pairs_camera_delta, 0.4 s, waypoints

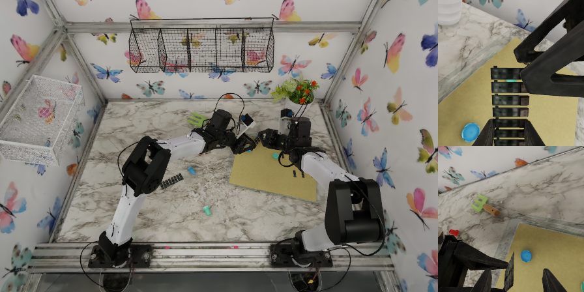R 183 -41 902, -44 -29 85, 87 12 48, 49. L 128 -9 936, 87 15 47, 29 61 -74, 31. Camera 878, 0 -57 -82

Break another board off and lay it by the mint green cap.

R: position x=+0 y=-3 z=-2 rotation rx=+0.8 ry=+0.2 rz=-0.2 grip=+1 | L: position x=+0 y=+0 z=+0 grip=-11
